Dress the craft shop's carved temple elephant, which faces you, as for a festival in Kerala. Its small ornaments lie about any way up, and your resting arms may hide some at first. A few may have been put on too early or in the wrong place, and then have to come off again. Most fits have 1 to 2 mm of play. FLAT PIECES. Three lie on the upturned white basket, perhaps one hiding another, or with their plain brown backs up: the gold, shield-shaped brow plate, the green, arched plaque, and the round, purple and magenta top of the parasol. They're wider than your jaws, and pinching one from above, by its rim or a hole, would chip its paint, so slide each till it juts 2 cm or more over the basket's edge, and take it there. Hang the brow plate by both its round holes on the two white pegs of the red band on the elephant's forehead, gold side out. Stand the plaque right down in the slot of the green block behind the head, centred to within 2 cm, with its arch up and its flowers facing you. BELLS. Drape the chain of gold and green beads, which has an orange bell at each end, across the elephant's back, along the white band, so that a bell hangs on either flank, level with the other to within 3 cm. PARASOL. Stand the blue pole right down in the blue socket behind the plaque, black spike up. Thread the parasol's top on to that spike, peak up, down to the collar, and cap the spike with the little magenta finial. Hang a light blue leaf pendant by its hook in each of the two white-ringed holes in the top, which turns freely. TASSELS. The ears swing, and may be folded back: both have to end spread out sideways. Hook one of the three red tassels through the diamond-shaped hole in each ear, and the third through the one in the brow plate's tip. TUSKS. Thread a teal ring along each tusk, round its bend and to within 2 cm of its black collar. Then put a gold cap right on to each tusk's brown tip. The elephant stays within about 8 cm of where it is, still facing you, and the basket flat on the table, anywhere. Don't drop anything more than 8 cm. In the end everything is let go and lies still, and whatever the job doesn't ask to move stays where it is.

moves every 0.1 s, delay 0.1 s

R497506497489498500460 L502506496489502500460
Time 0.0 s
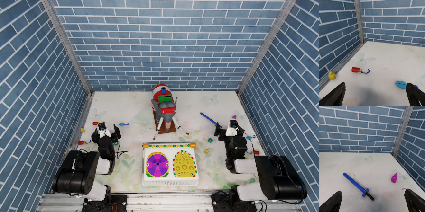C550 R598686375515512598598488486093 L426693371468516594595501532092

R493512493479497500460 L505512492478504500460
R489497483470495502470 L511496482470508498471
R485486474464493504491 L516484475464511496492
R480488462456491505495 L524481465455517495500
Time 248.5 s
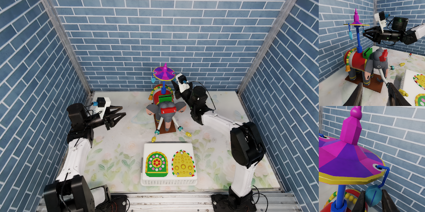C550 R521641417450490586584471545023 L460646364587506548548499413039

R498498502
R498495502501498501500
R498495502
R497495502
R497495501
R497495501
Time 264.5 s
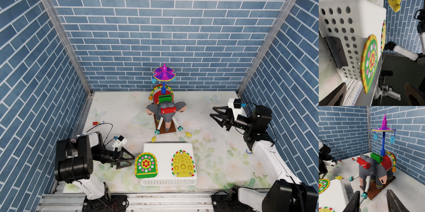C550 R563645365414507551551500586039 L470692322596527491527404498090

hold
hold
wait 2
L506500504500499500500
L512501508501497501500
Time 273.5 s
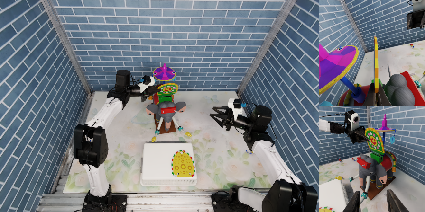C550 R563645365414507551551500586039 L503642395597514519514532406004

L496512502495500499497
L497511502496500500497
L498507502
L500504501
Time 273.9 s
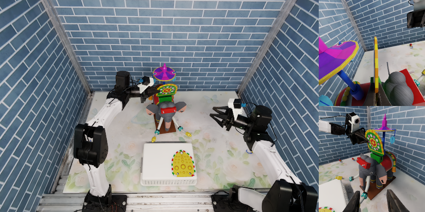C550 R563645365414507551551500586039 L502644396597514519514529405004

L500502500
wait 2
L500503500498500500497
L499504501497500499497
L499502502497500499497
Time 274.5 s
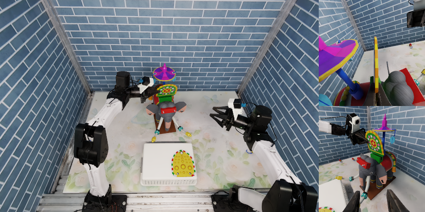C550 R563645365414507551551500586039 L502645396597514518514528405004

L499499503
L500496502498500499497
L501495502497500499497
L501495502495501499497
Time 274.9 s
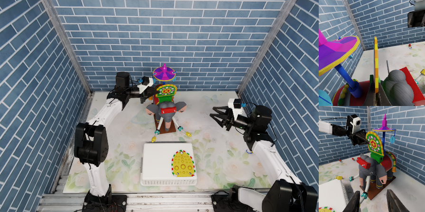C550 R563645365414507551551500586039 L502646396597514518515525404004

L501497502493501499497
L500499503490501498497
L500501504488501498497
L500499502491501498497
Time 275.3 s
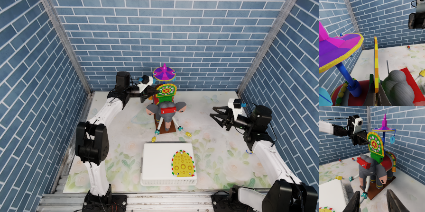C550 R563645365414507551551500586039 L502647398597514517515518403004

L501499502491501498497
L500500503490501498497
L501499502491501499497
L501500503493501499497
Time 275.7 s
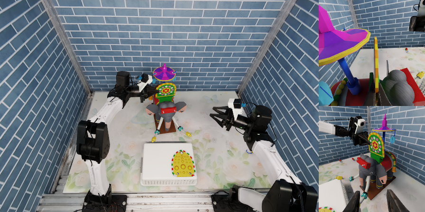C550 R563645365414507551551500586039 L501648399598514516515509402004

L501497502495500499497
L501500501496500499497
L501503501
L501504500
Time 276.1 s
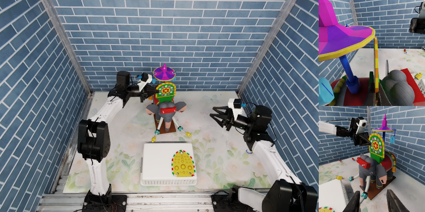C550 R563645365414507551551500586039 L501648400598514516515505401004

L501504500
L501504500
L501504500
L501504500
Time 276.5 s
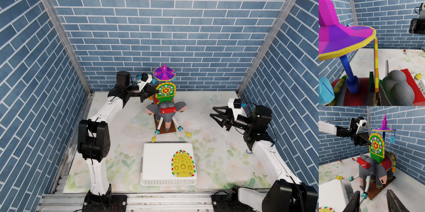C550 R563645365414507551551500586039 L501648400598514516515505401004

L501504500
L501504500
L501504500
L501504500
L501504500
L501504500
L501504500
L501504500
L501504500
L501503500
L500503500
L500503500
L500503500
L500503500
L500503500
L500503500
L500503500
L500503501
L500500500500500500497
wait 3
R492516495493503497500 L500500500500500500522
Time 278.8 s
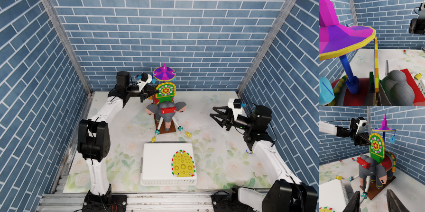C550 R563645365414507551551500586039 L501648400598513515515505401004

R483533490485505493500 L499500501500500500522
R472542476478504488500 L499498501501500500517
R466545465475502483500 L499487499505500499500
R464553458472498477500 L487475491508501499500
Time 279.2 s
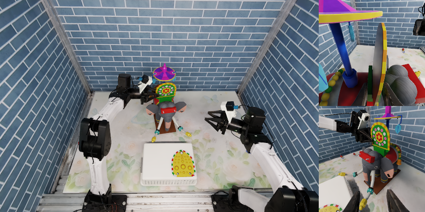C550 R554653360416522549552510585039 L501654400598516514515498401025

R464558456471493472500 L474472485509503499500
R465557456473488467500 L461469479510500498500
R467555455476483463500 L453467474510498497500
R469552454481478460500 L451468461508494495500
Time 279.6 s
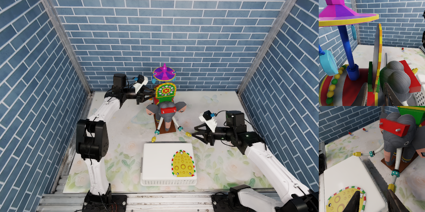C550 R538669346421555526543520588039 L491652397597515517517499402025

R471548454485474458500 L453469451508491494500
R472543456489471458500 L453474442507488494500
R473539459492469459500 L452473441507486494500
R479533465494473465500 L455476447507486495500
